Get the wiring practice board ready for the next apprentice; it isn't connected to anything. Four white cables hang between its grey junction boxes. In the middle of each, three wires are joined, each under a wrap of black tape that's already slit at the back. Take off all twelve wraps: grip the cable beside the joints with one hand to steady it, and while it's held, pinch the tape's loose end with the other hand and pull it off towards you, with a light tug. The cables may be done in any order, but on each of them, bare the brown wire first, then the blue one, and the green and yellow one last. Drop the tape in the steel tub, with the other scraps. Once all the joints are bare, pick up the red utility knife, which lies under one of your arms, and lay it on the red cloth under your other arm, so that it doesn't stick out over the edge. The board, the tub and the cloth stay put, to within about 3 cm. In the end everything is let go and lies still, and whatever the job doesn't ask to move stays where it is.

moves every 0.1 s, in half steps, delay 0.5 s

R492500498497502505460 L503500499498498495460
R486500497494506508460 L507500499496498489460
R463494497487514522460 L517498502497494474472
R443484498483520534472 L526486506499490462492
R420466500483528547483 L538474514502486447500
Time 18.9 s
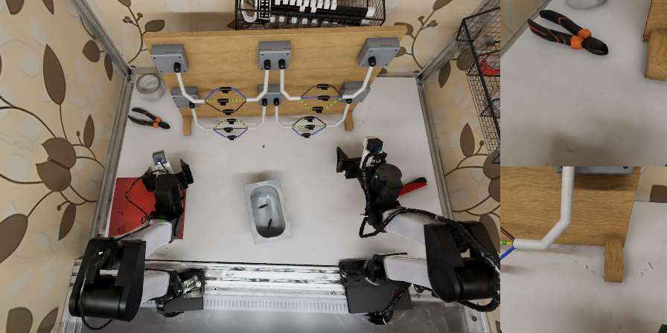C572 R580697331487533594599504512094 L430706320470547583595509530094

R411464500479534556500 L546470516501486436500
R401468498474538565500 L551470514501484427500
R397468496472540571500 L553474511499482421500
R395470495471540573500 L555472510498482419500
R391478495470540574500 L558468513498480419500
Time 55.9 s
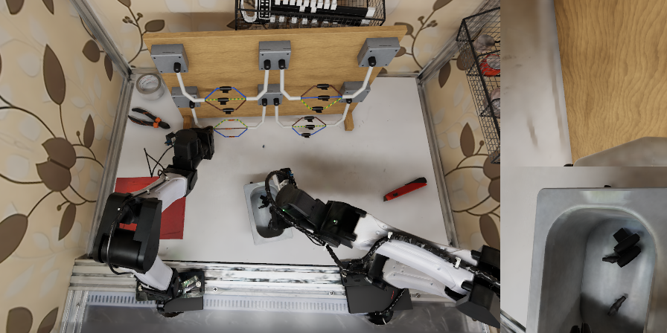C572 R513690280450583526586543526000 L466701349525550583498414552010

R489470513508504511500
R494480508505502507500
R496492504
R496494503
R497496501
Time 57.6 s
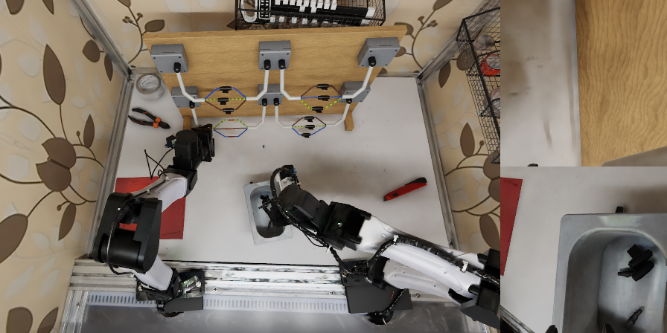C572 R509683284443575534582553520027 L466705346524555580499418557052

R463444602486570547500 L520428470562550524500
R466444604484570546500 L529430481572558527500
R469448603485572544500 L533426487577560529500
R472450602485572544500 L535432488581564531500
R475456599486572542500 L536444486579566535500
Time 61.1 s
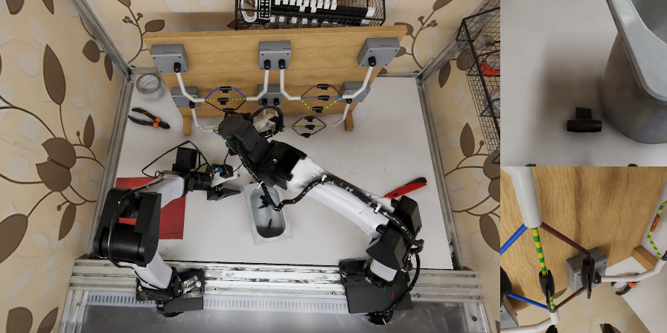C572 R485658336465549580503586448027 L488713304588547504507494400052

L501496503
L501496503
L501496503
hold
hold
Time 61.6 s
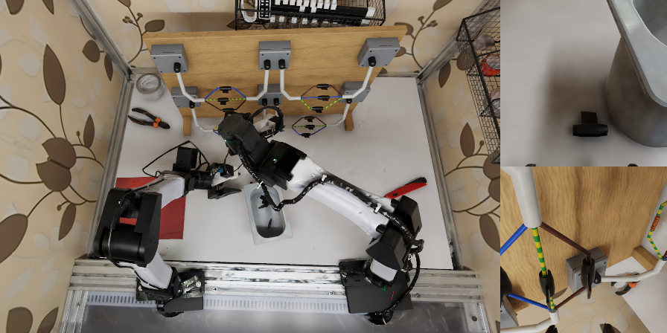C572 R485658336465549580503586448027 L489712305589546505507497400052

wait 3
L505502498501500498500
L511504501
L514504503
L517506502
L517506502
L513506502
L513508502
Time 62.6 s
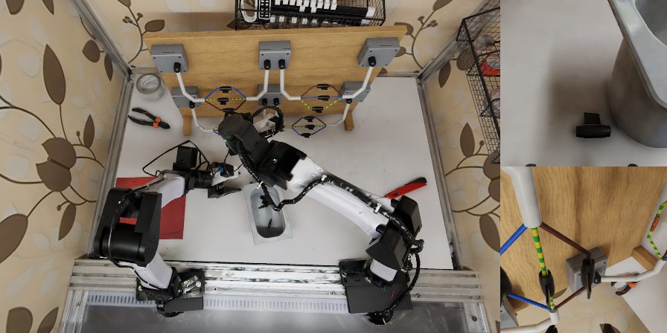C572 R485658336465549580503586448027 L489712306589546505506499400052

L513512502
L512512499
L512514499
L512514499498494504500
L510516498498494504500
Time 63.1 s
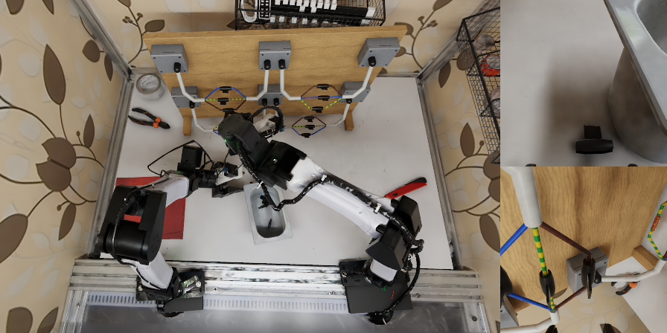C572 R485658336465549580503586449027 L493712306589545504505499400052

L510520498498494504500
L509520500500494504500
L508520502500494504500
L507520499500494504500
L506524501500494504500
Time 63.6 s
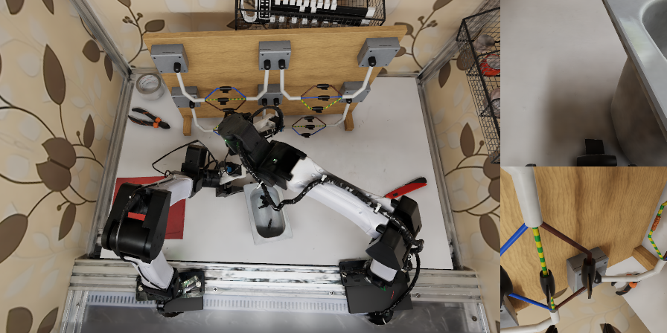C572 R485658336465549580503586449027 L496713306590544504504499400052

L503524499499494506500
L501526498497494505500
L498526499500494504500
L498526499500496504500
L496528498500496504500
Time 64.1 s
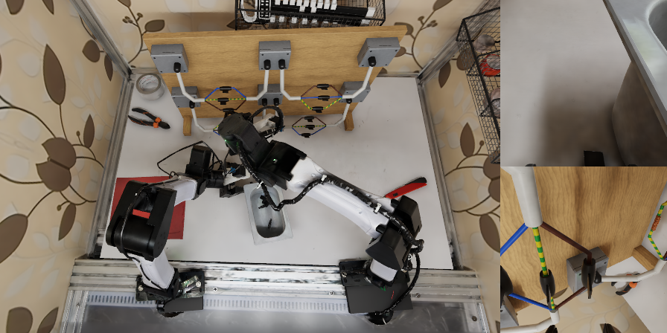C572 R485658336465549580503586449027 L498714306590543504504499400052

L496526498500496504500
L497522501
L496524498
L496524498500496504500
L497526496500496504500
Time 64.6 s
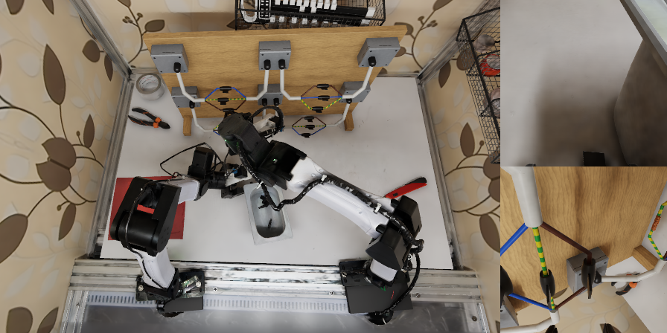C572 R485658336465549580503586449027 L499718306590544503505498400052

L496522496498496504500
L495522493497496505500
L493522492495494506500
L493522492496494507500
L493522492496494507500
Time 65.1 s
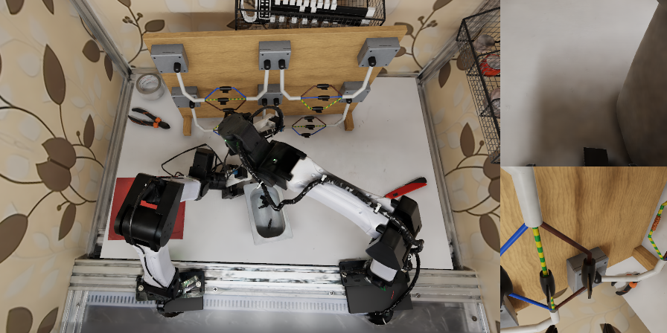C572 R485658336465549580503586449027 L499720307590543504504499400052

L493522492496494507500
L493522492494496508500
L500500500500500500500
hold
hold
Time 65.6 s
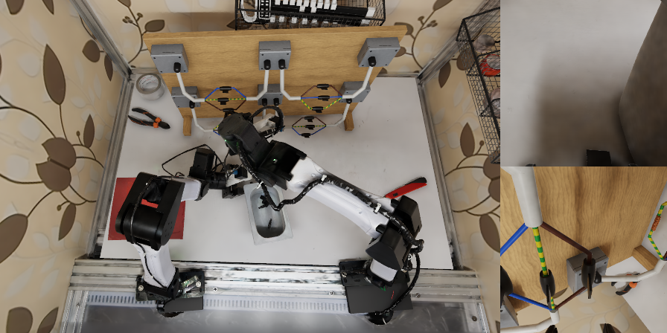C572 R485658336465549580503586449027 L500720307590542504505500400052

hold
L500500500500500500471
L500500500500500500471
L499500502500500500485
L500500500500500500495
L499500502500500500495
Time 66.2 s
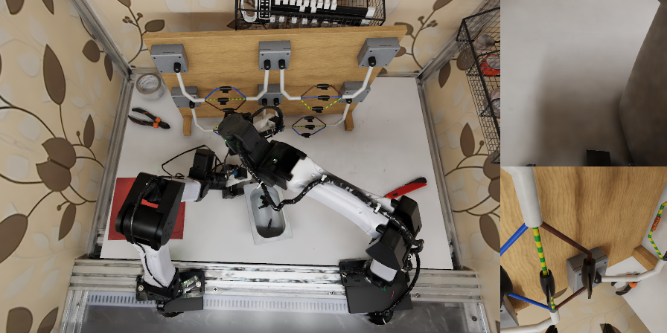C572 R485658336465549580503586449027 L500720307591542505505500400052

L499500502500500500495
L499500502500500500505
hold
hold
hold
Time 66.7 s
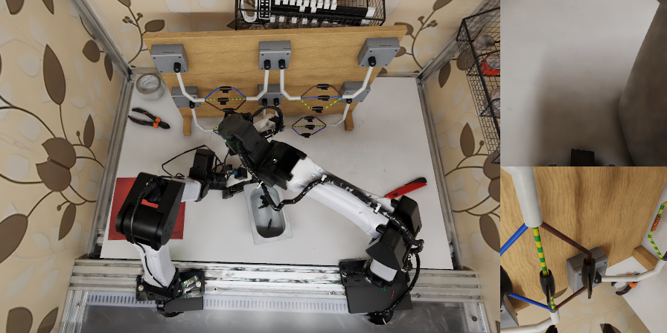C572 R485658336465549580503586449027 L500720307591542504505500400029

L492494503
L483488503497500501500
L470470507493500501500
L455450509490500502500
L445416515491492505500
L446384514496486507500
L450352497499480511500
L447340485499474515500
L428366456496476512500
L410398429492480507500
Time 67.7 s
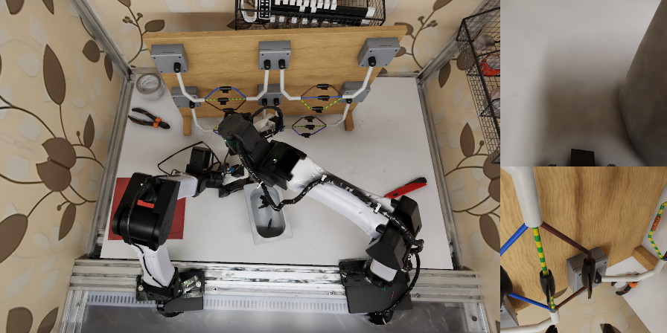C572 R485658336465549580503586449027 L494718308589545503506493400029

L409450408491484505500
L420490387494488504500
L480500405500484504500
L528488443512478508500
L593464493518470509500
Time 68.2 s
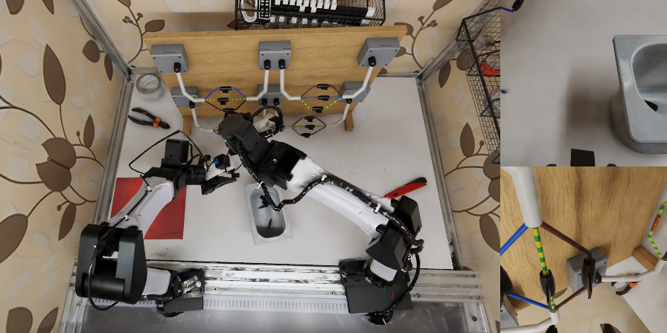C572 R485658336465549580503586449027 L481691305584552517521497402029

L631446534520460505500
L641450536513456500500
L633458528509454495500
L604470511504460491500
L586474498506468487500
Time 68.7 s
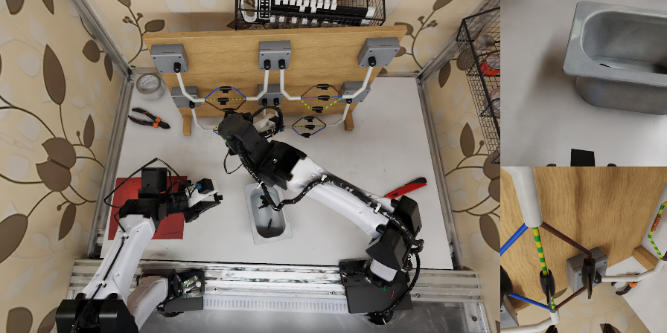C572 R485658336465549580503586449027 L478692286578559522529497404029

L559466498508476484500
L544464497507484481500
L525468503506490483500
L515470510505492485500
L512470512507494486500
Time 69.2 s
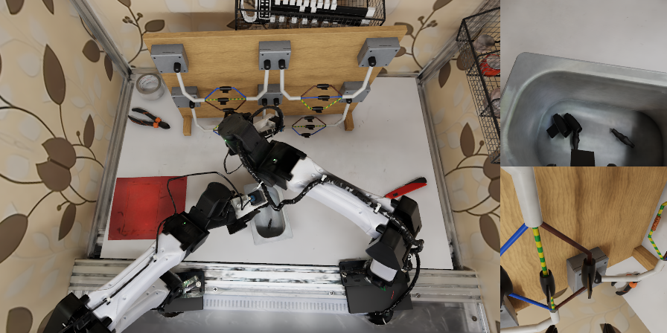C572 R485658336465549580503586449027 L505694280570566527537499407029

L513470511507496486500
L513468511507496486500
L513468511507496486500
L512470508509498487500
L508474506508498488500
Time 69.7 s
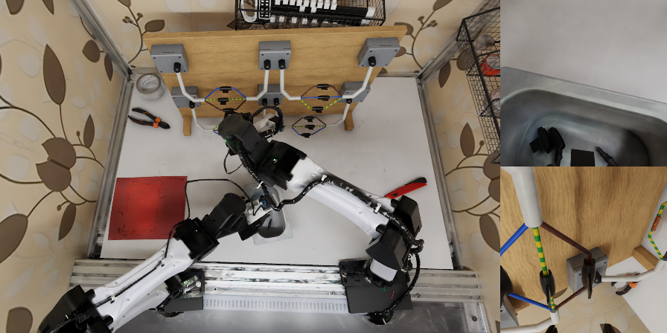C572 R485658336465549580503586449027 L508693279569565531542499409029

L505480503506500492500
L504486502504500496500
L502494501
hold
hold
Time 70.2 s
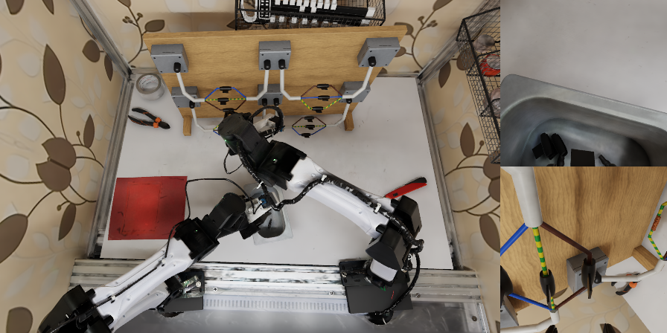C572 R485658336465549580503586449027 L509691280571562534544499410029

hold
L498500499499500502520
L498500499499500502520
L494496499496498498510
L488494501494494495500
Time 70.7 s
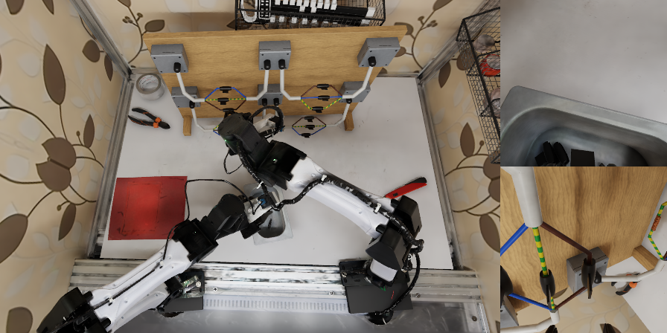C572 R485658336465549580503586449027 L510689281572559535544499410029

L471488505485484486500
L456486507477476480500
L437480515469464471500
L429472516463458466500
L423470515458454459500
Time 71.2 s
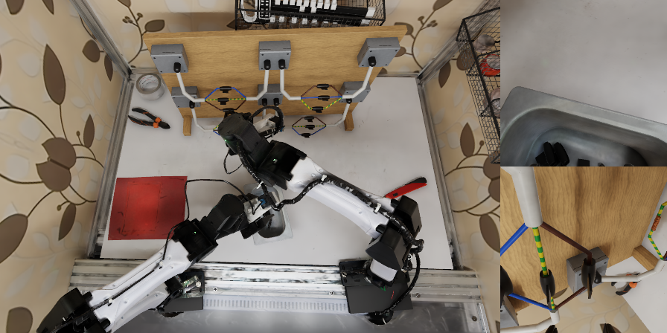C572 R485658336465549580503586449027 L510688281573558536544499410047

L422470517454454457500
L424474518452454456500
L428474520451454455500
L432474524452454454500
L436472531454452453500
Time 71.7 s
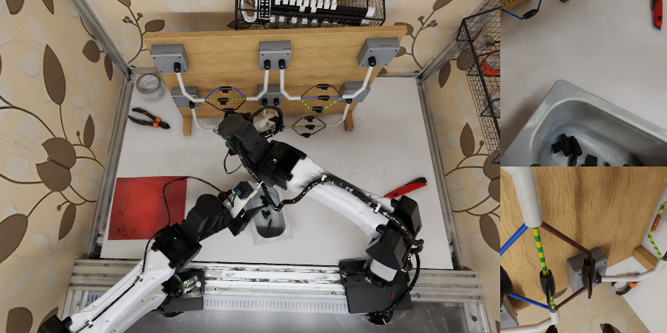C572 R485658336465549580503586449027 L498680285573548548563479425047

L440464540457452452500
L445452548460450451500
L448438559463448448500
L452440565465448449500
L455448573462446450500
